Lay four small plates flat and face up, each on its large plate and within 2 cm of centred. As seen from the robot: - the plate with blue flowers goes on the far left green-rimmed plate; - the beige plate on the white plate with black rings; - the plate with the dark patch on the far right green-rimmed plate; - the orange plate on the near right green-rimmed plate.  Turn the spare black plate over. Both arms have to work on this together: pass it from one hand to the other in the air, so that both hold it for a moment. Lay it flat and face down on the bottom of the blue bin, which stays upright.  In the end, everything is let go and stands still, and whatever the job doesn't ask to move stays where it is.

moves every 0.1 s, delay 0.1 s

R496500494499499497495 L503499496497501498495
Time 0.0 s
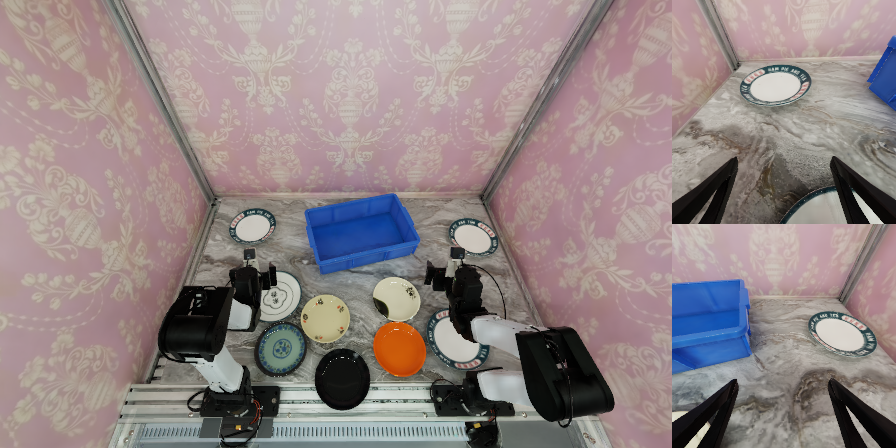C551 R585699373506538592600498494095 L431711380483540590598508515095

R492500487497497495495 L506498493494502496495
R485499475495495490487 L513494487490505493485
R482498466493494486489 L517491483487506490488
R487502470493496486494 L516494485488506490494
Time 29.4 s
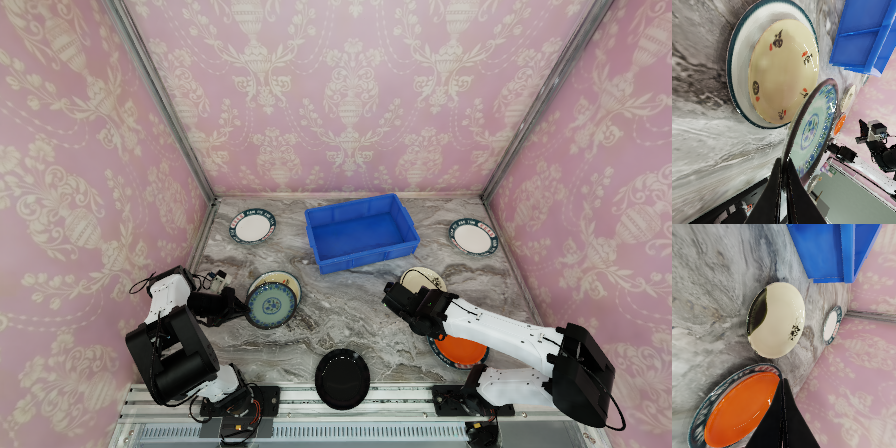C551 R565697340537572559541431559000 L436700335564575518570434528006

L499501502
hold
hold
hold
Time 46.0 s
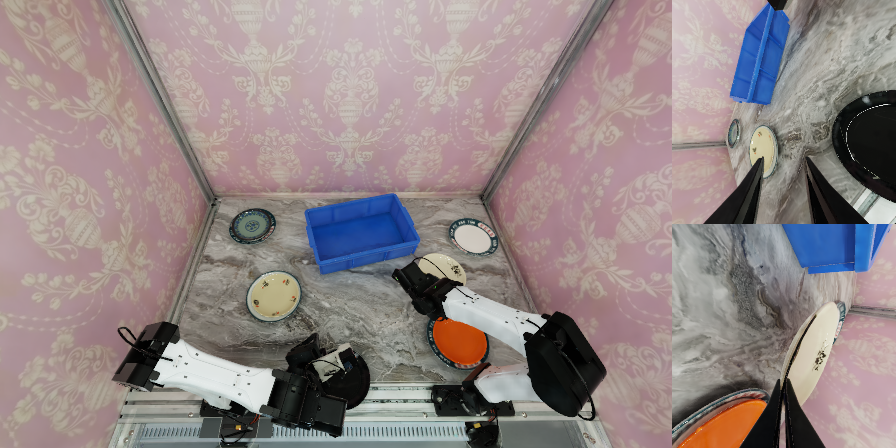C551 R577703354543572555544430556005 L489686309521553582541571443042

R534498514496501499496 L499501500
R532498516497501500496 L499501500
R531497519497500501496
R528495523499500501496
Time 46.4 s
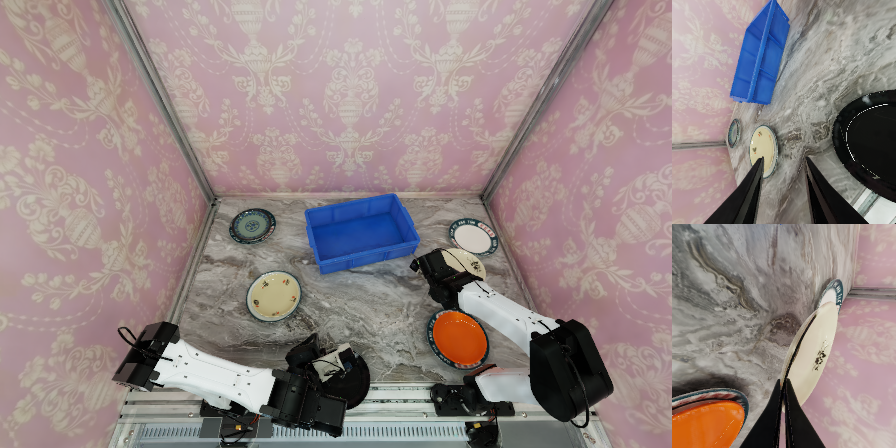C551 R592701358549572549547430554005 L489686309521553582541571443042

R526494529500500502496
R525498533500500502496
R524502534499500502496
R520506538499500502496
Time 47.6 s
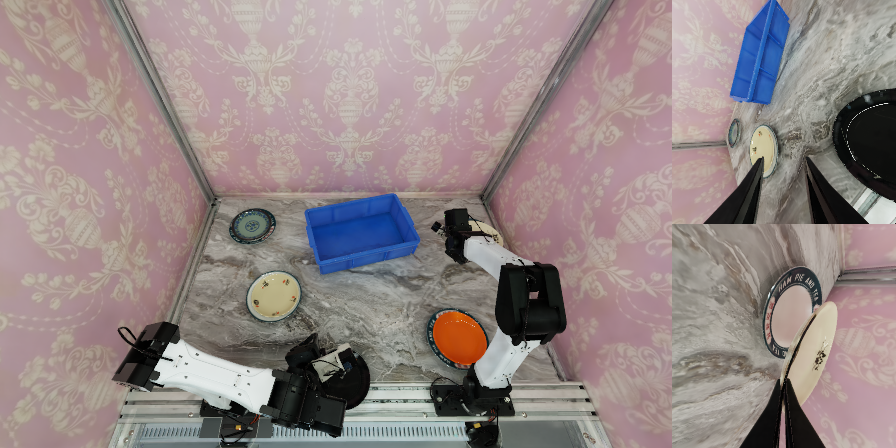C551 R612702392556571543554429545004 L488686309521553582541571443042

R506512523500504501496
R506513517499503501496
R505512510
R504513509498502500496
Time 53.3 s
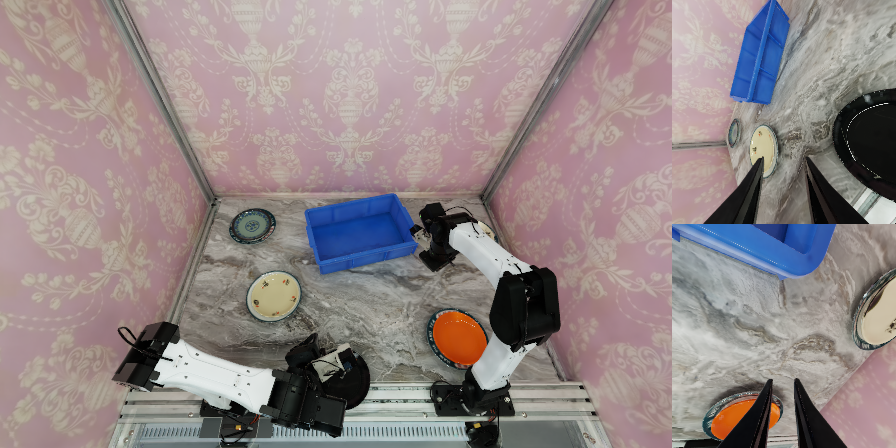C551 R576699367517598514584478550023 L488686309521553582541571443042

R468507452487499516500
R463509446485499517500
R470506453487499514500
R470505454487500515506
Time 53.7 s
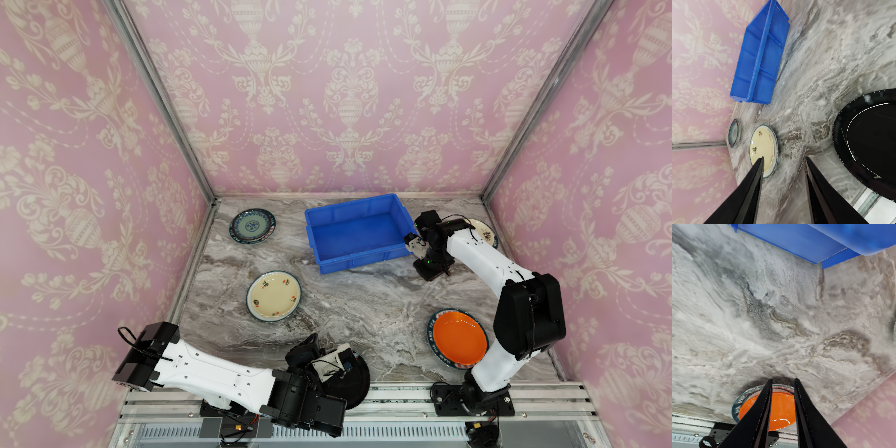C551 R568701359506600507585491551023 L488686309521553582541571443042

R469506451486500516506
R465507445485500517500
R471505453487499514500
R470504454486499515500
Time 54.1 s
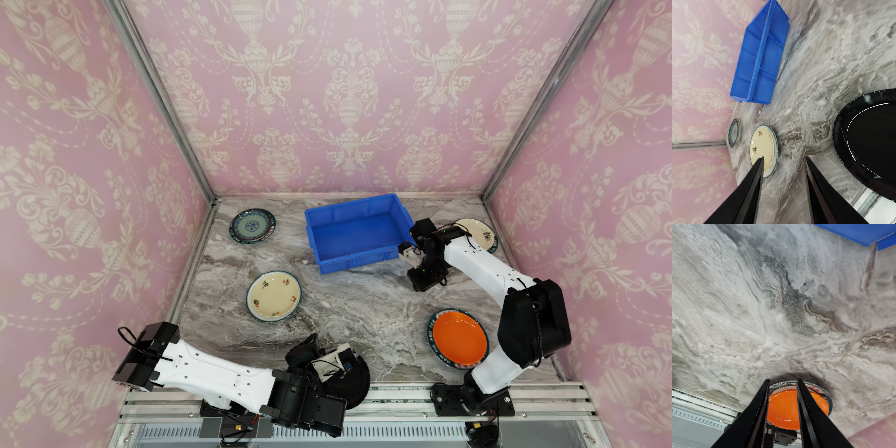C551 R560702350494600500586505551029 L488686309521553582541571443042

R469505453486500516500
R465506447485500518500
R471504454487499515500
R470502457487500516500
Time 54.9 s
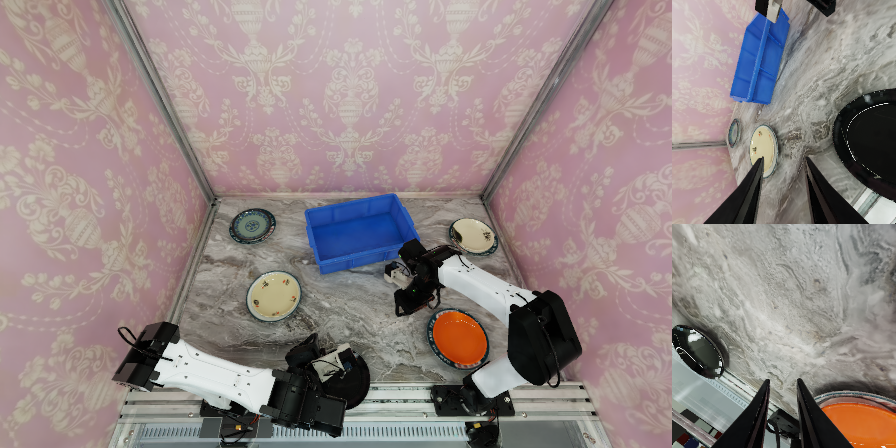C551 R544706331472595485582532547029 L488686309521553582541571443042

R469501456487500517505
R465502449485500518500
R472500457487499515500
R473499461487500516500
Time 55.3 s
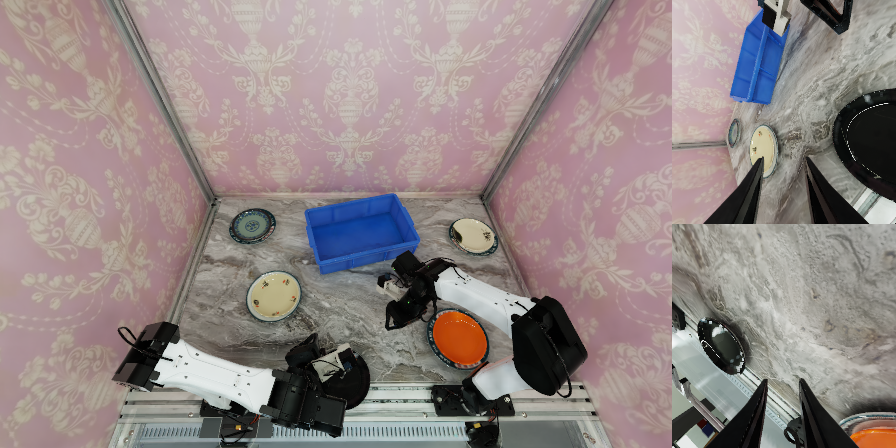C551 R536708322461590478578544544034 L488686309521553582541571443042

R474498463488500516500
R476499460487500515500
R477498463488499514500
R481497469489499513500
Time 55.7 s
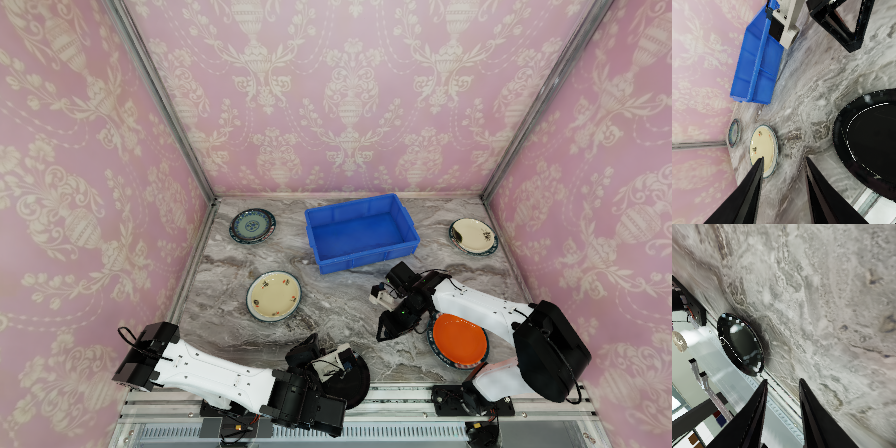C551 R529709315452584474574555540034 L488686309521553582541571443042

R486497474491499510500
R489496475491499509500
R491496476492498509500
R492497475492497508500
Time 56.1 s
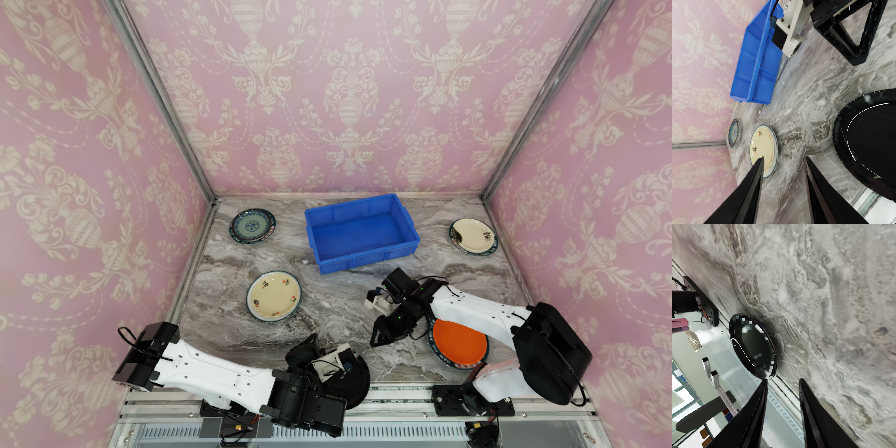C551 R525709313447580472571560537034 L488686309521553582541571443042

R493497475492497508500
R493497475492497507500
R494497476492497507500
R496497477492497507500
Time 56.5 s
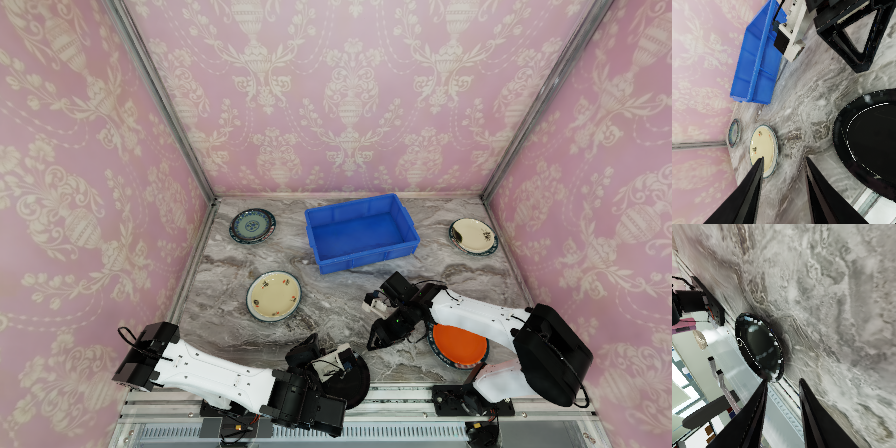C551 R523709310444578471569563536034 L488686309521553582541571443042

R498497479493497506500
R500497481494497505500
R501496481494496505500
R501496482494496504500
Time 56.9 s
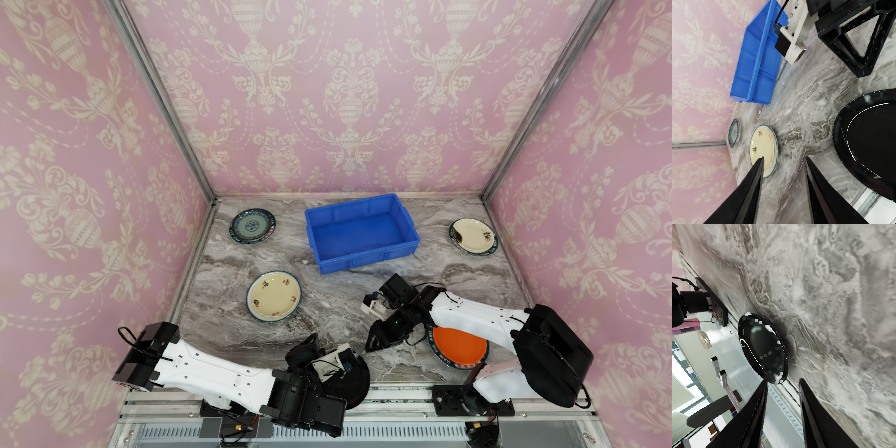C551 R522709310443577471569564534034 L488686309521553582541571443042

R502497481494496504500
R502497481494496504500
R502497481494496504500
R502498481494496504500
R502498481494495504500
R502497484495496503500
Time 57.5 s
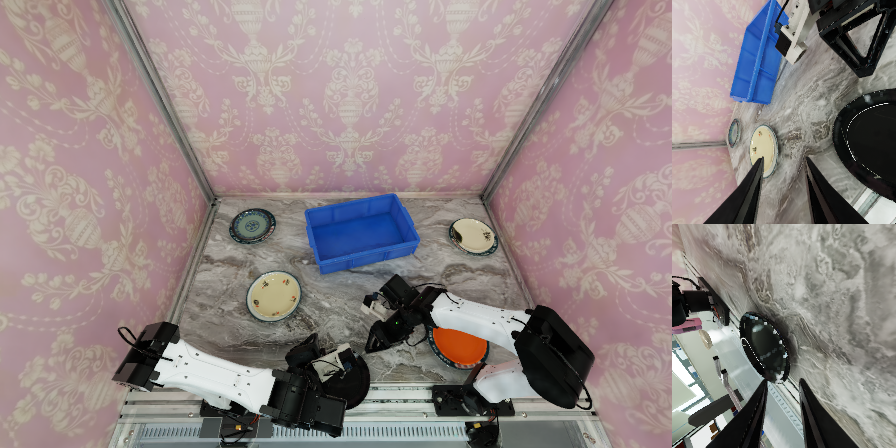C551 R522709309442576470568565534034 L488686309521553582541571443042

R501497487496496503500
R501497487496496503500
R501497487496496503500
R501497487496496503500
R501497487496496503500
R501497487496497503500
R502498489496497502500
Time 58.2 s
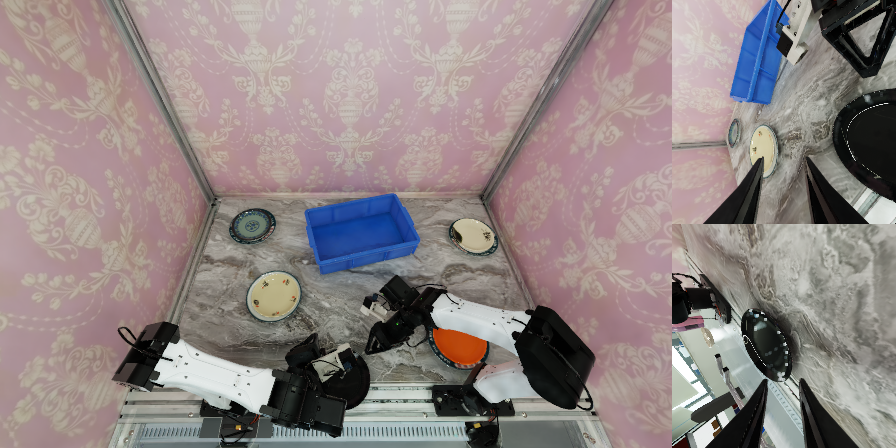C551 R522709307441574468566567534034 L488686309521553582541571443042

R502500492497498501500
R502500494
R502501495
R502501495
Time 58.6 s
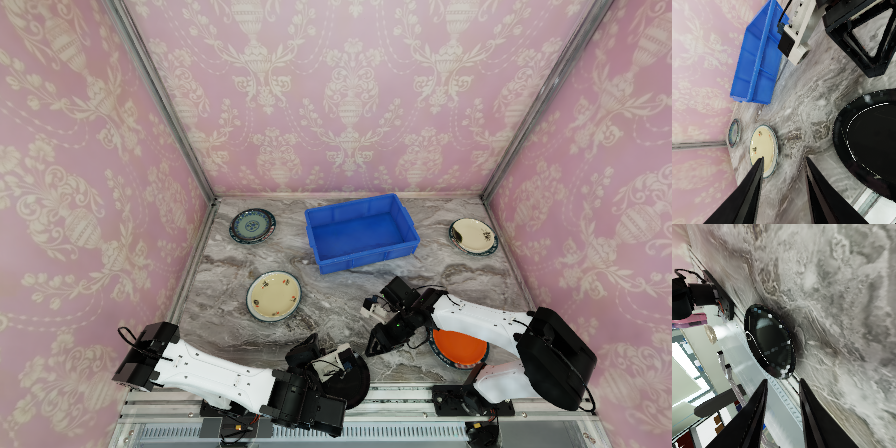C551 R522708307441573466565568534034 L488686309521553582541572443042

R502501495
R502501495
R502501495
R502501495
R501506495
R499510495
R496520495499500499500
R491527496500501498500
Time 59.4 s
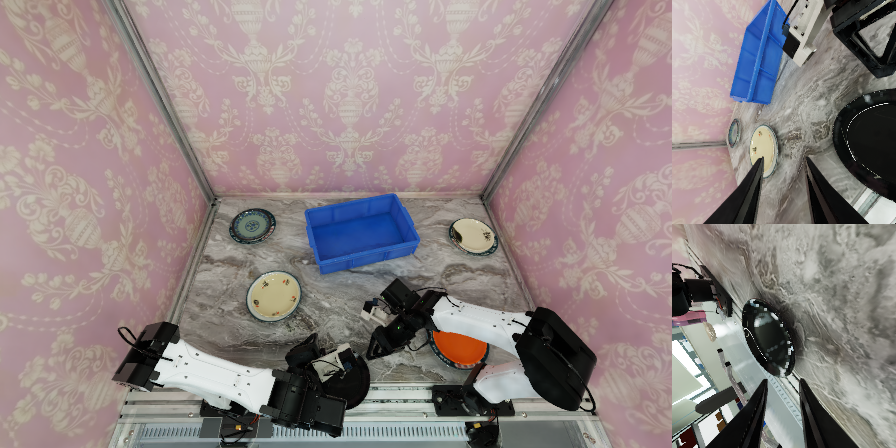C551 R522710304442573464565568534034 L488686309521553582541572443042

R488532498
R486531500501503498500
R486524504503504499491
R486518506503504500491
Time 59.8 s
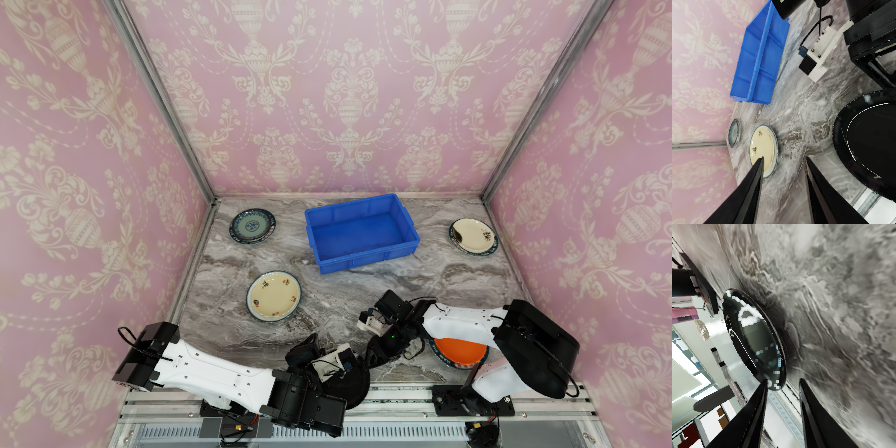C551 R520719300444573461566567533030 L488686309521553582541572443042

R488512508503504500486
R491510508503504500490
R495509507503503499479
R497507507502503499483
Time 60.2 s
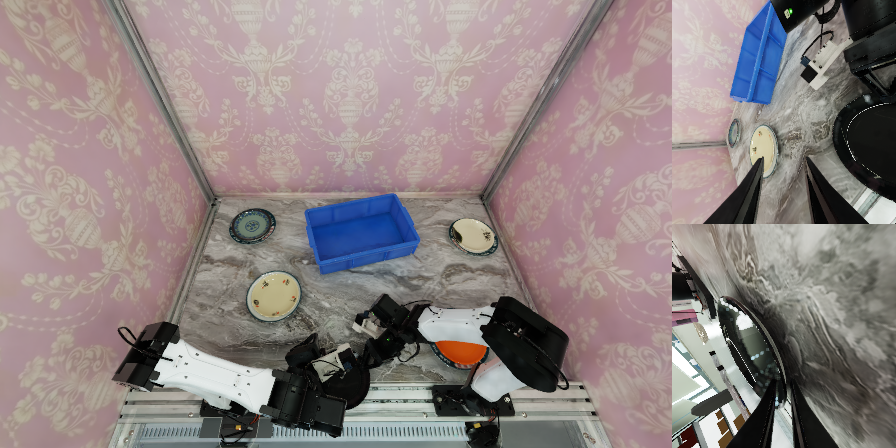C551 R517721300442573463565568533005 L488686309521553582541572443042

R498507506502503498500
R501509506502503497500
R501509506502503497500
R501501507502503496496
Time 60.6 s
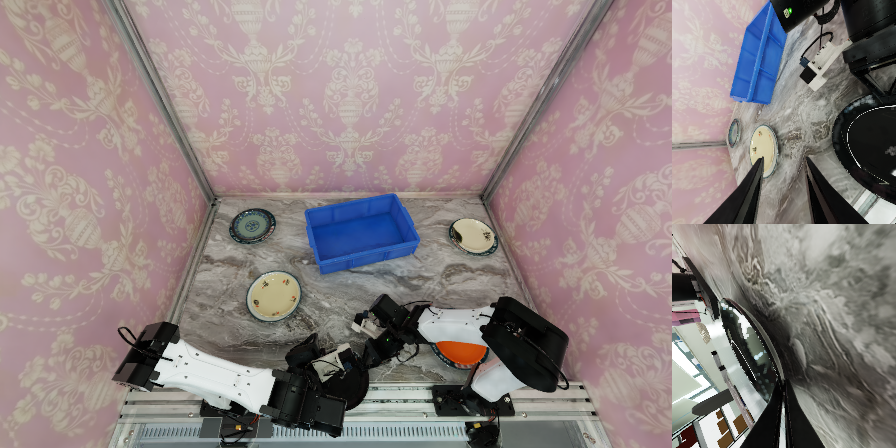C551 R517721300441572463564569533004 L488686309521553582541572443042

R501494507502503496496
R504480512503504495496 L508501500
R506468517504505493496 L516502499
R504468518505505495496 L517502499
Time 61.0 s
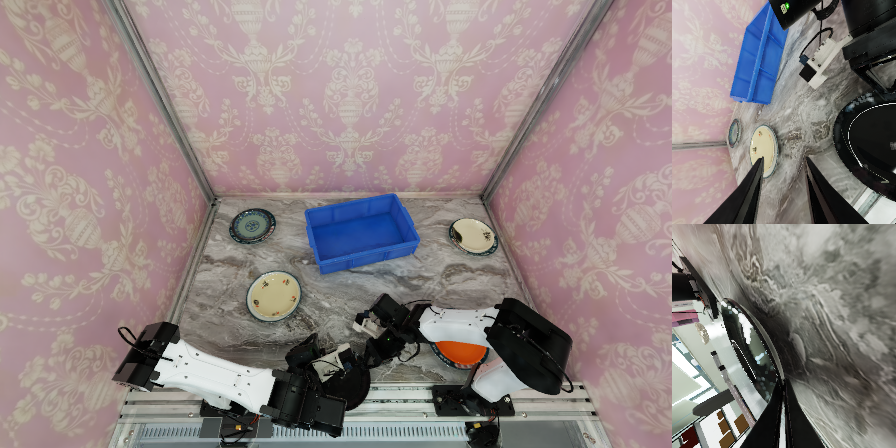C551 R518717301444574463567567532004 L489687308520553582539572443042

R508469525506506493496 L529500497
R515474530506507489496 L538498497
R520474536507509487496 L546499497
R514479528507506490496 L534500498
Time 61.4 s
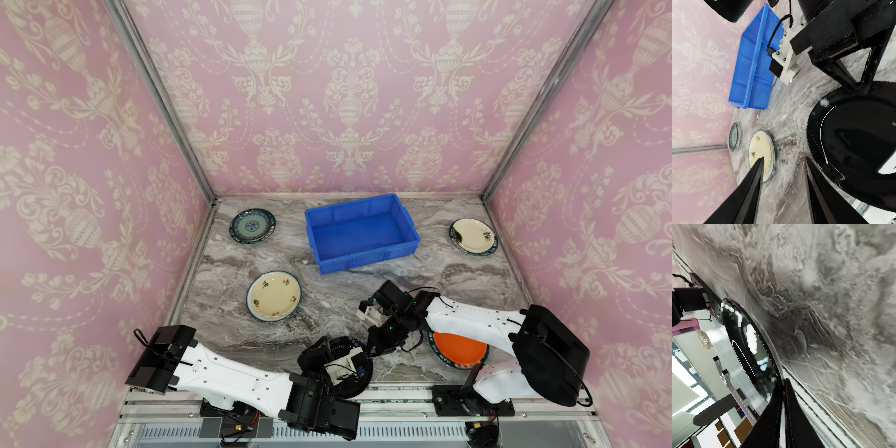C551 R520708309447580471574560531004 L498688307520553582538573443042

R517480527507506490496 L533500499
R519479529507507488496 L535500498
R521473536508508487496 L544501498
R515477532508507490496 L535501498
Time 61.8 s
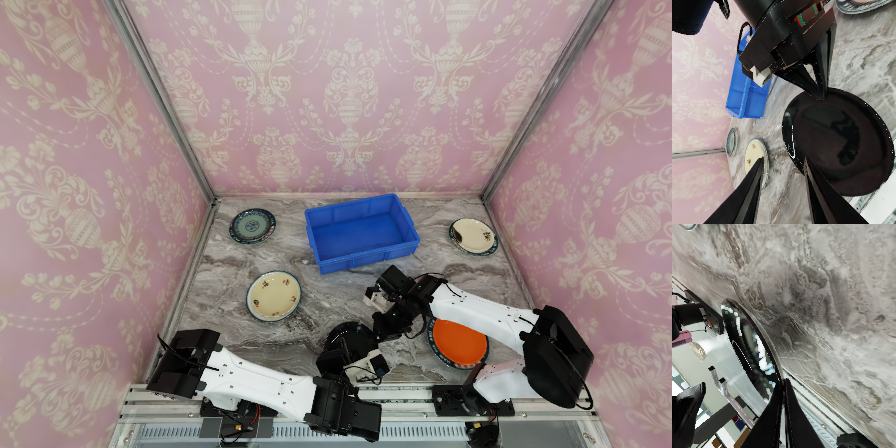C551 R525701316453586478581551529004 L508688306520553582538573443042

R516481529507506489496 L526500500
R518485525505506488496 L518499501
R518484527505507488496 L518499501
R516485527506506490496 L517500501
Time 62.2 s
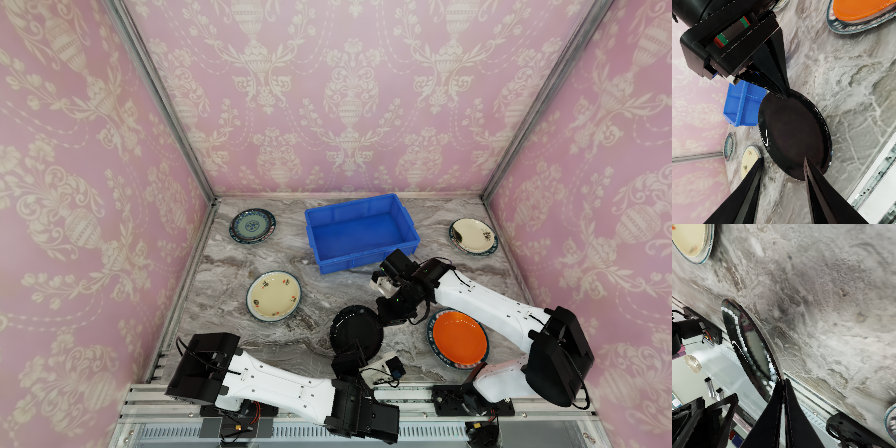C551 R529695324459590486586543527004 L514689305521553582539573443042

R514489522505505490496 L514501501
R511494517503504492496 L511500501
R509494516503504493496 L509500501
R508494516503504494496 L507500501
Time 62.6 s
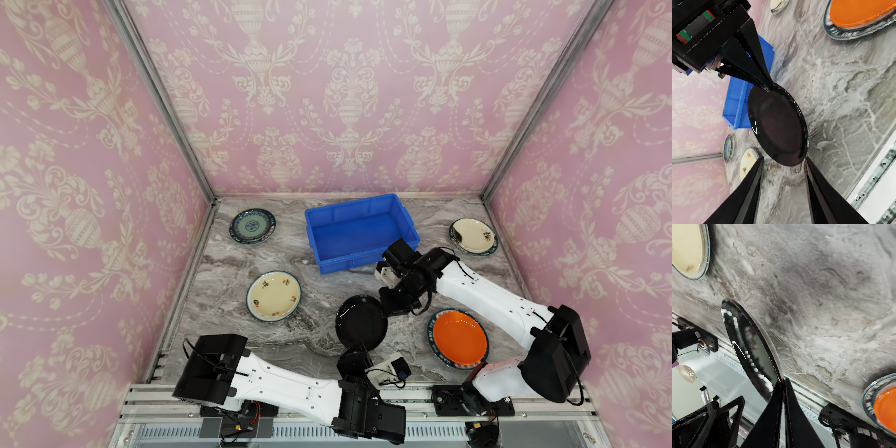C551 R531692327465593489589537525004 L517689305521553582538573443042

R507493517504504495496 L506500502
R506493517504504495496 L506500502
R506493517504504495496 L506500502
R506493517503504495496 L506500502
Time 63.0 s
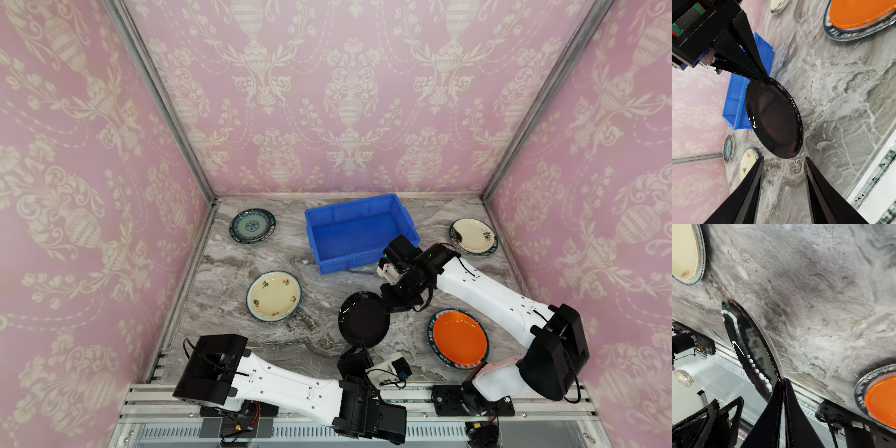C551 R533690329468594491591534524004 L517689305521553582538573443042

R505494516503503496496 L506500501
R504496514503503497496 L506500502
R503498511503502497496 L505500501
R502498510502502498496 L504501501
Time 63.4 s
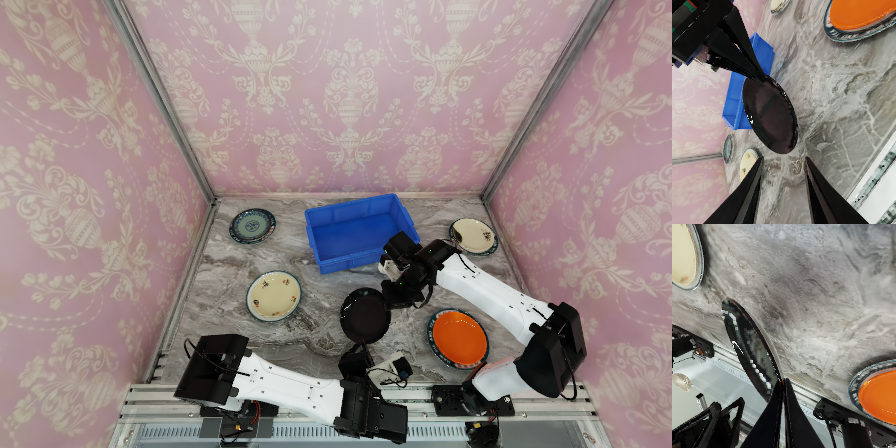C551 R534689331469595492592532523004 L517689305521553582539573443042

R502498510502502498496 L504501500
R501498510502502498496 L504501500
R501498510503502498496 L504501501
R501497511503502499496 L504501501
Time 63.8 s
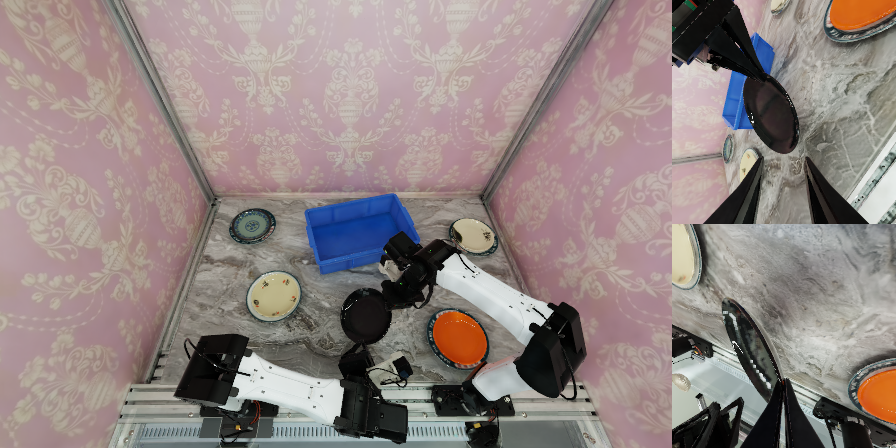C551 R534690331470595492592531523004 L517689305521553582539573443042

R501497511503502499496 L504500501
R501497511503502499496 L504500501
R501497510503502499496 L503500500
R501497511503502499496 L503501500
R500497509502501499496 L503500500
R500498509 L504500500
R500498508 L503500500
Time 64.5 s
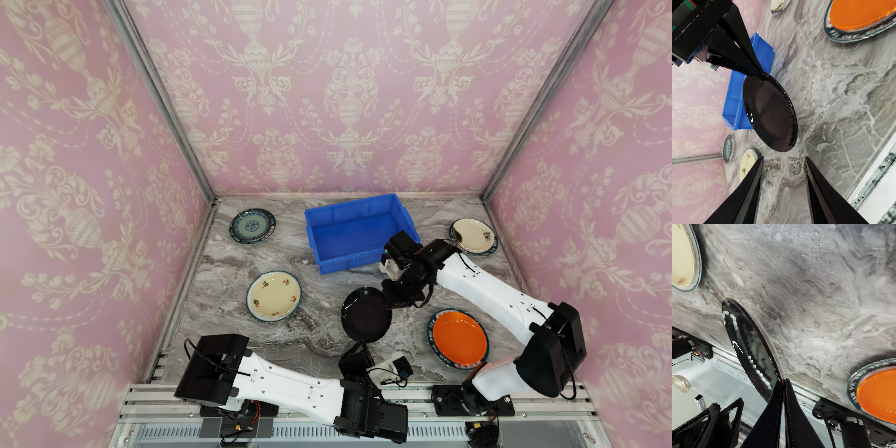C551 R534689332470595493592531523004 L517689305521553582539573443042

R500499507 L503501501
R500498507 L503501501
R500498507 L503501500
R500498506 L503501501
R500498506 L503501500
R500498506 L503501500
R500498506 L503501500
R500498506 L503501501
R500499506 L503501500
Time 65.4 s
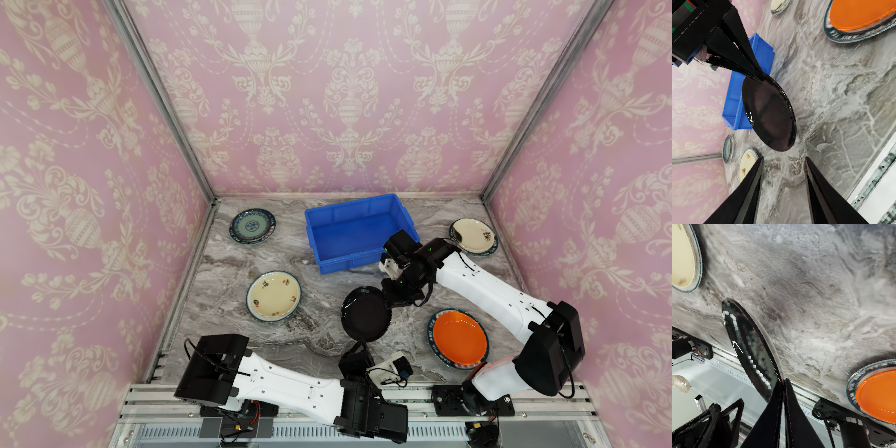C551 R534689332470595493592531523004 L517689305521553582539573443042

R501500504 L503500500
R501501502 L503500500
L503500501
L502501501
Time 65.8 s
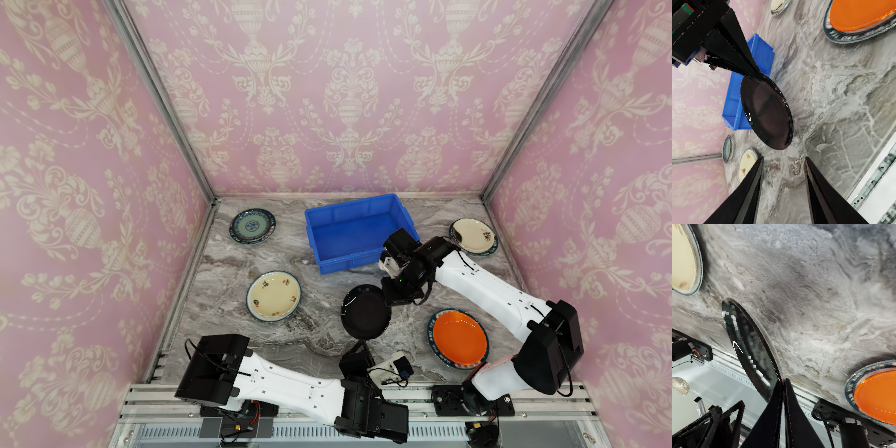C551 R534689333470595494593530523004 L518689306521553582539572443042

L502501500
L504503503
L505505506500499499500
L509510512502498499500
L511515516504498499500
L511518519505498499500
L510518521506498498500
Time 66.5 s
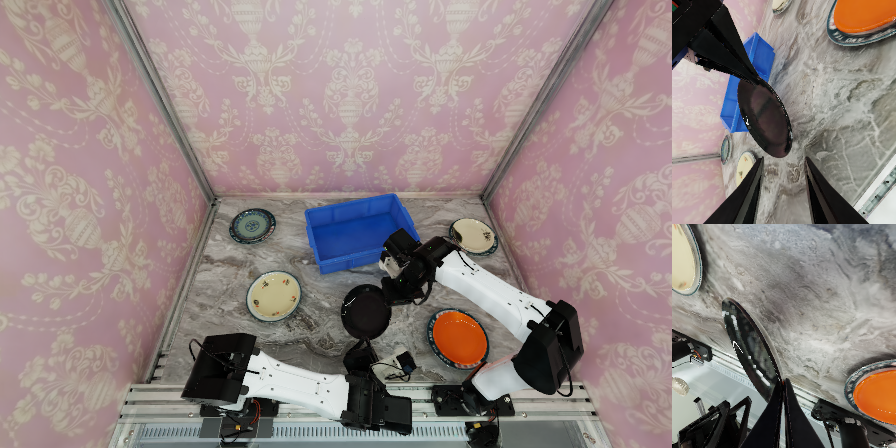C551 R534689333471595494593530523004 L521692309519552583541573445042

L509514520506499498500
L509511519505499498500
L507508516504500498485
L506507514503500499485
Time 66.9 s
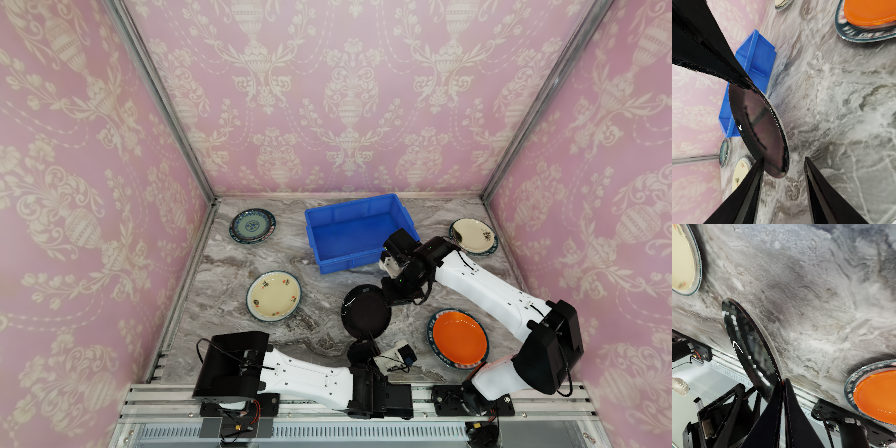C551 R534689333471595494593530523004 L523697315519549585543573448036

L503505511503500499483
L502504508502500500490
L500504505502500500477
L499504503502500500481
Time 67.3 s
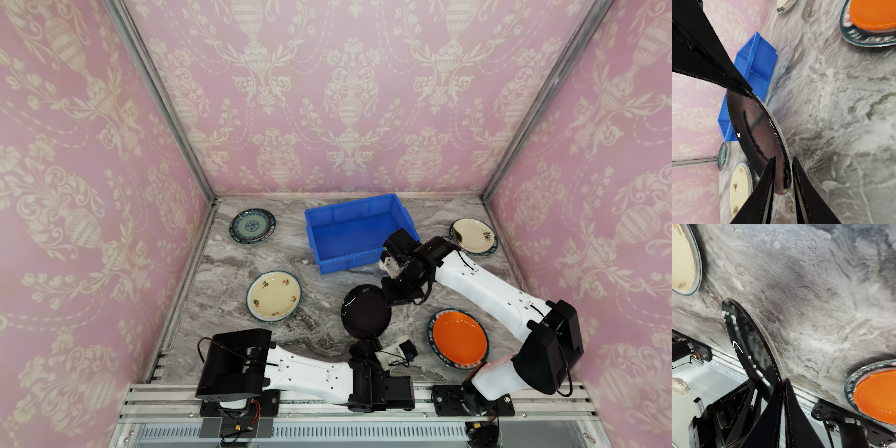C551 R534689334470595494593531522004 L524698317520549585543573448005

L499502503502499500495
L499502502
L498503501
L498503501
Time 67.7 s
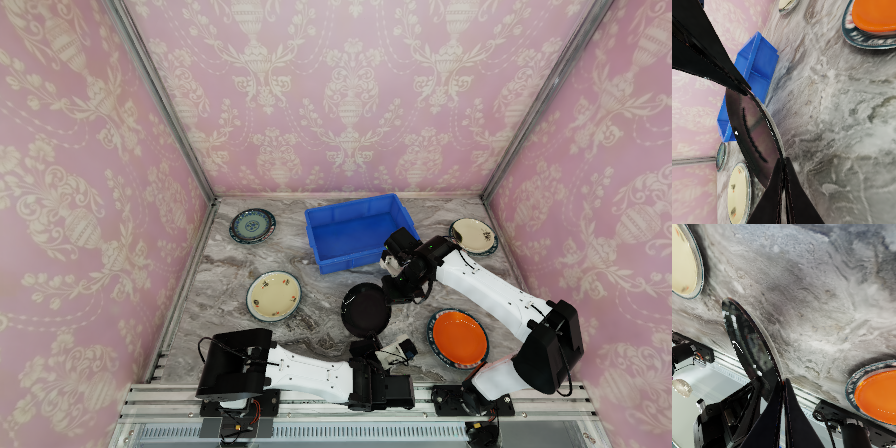C551 R534689334470595495593531521004 L524697318520548586545573449004

L498503501
L498503501
L498503501
L498503501
L498502501
L498502501
L498502501
L497502500501501503497
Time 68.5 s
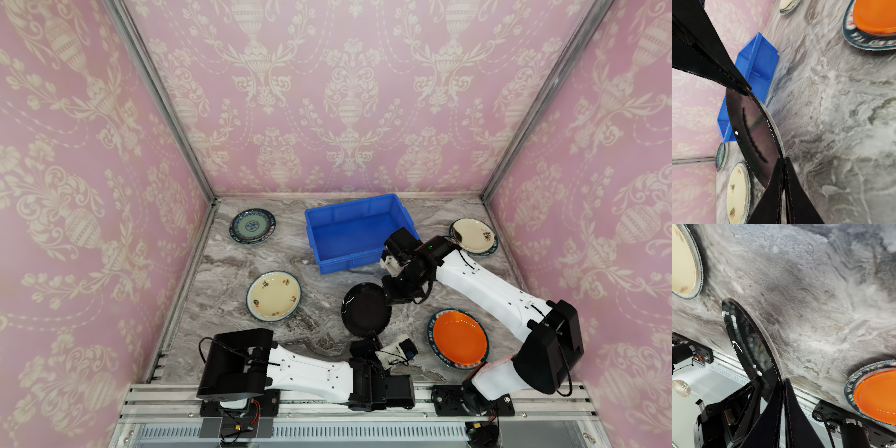C551 R534689334470595495593530521004 L524698318520547586546573449004

R500500499500500500524 L497502500501501503497
R500500499500500500524 L497502500501501503497
R500500499500500500518 L498501500
hold
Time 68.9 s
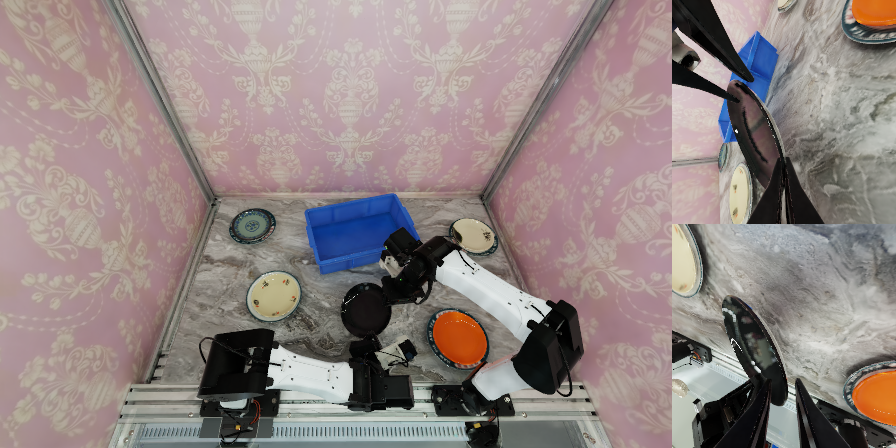C551 R534689334471595495593530523027 L524699318519548586543575449004

hold
L500498500
L500498500
R502494499 L500498500
R504488500 L500498500
R510477501499503501500 L500498500
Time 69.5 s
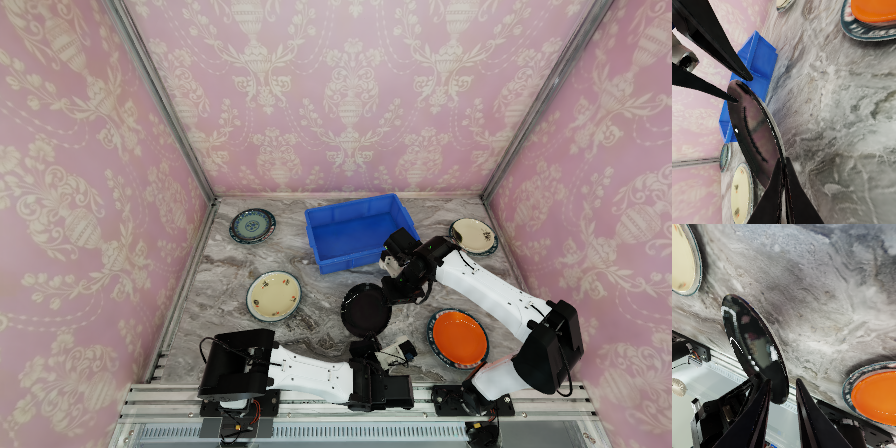C551 R535689333471596494593529524027 L524699318519548586542575449004

R515467504500505502500 L500498500
R525470505501510505510 L500493504498498496497
R534478504501514507510 L500487507496497493497
R540487502501518510514 L501475515491496486497
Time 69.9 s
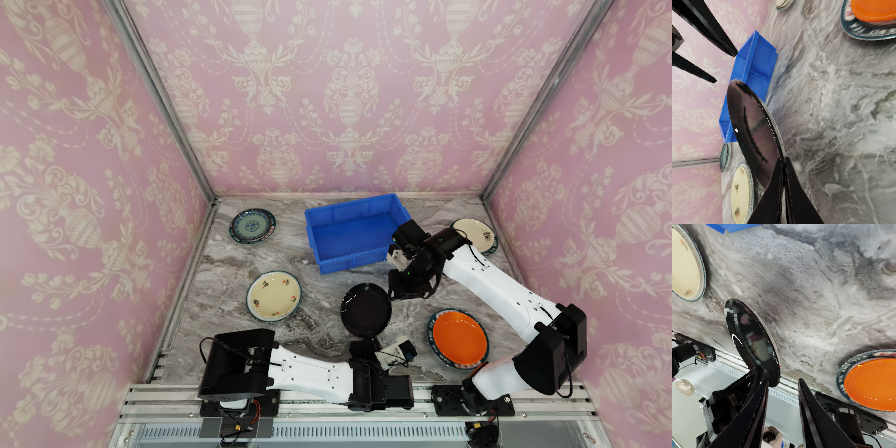C551 R541682336469595498594531515037 L523699319518548586542575449004

R542494501501520511509 L503463520487494480497
R540498502501520512514 L506451523485494474497
R537498506503520513510 L509448521484494472497
R521496506503513510505 L510462512487497478497
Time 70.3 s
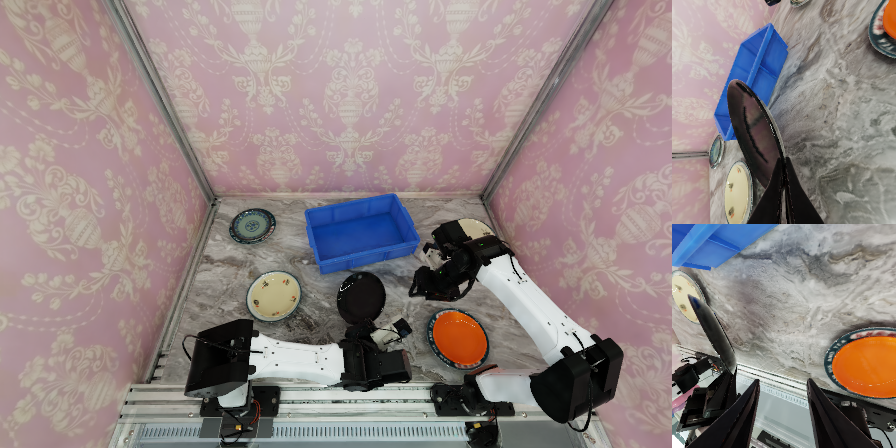C551 R558682336462592506592538491055 L522689327519554582558561446004

R521496507504512510509 L509464511487498479497
R524496509504513511509 L509463512485498478497
R520497507504511510505 L509466510488498480497
R523496507505513510510 L509456513488497476497
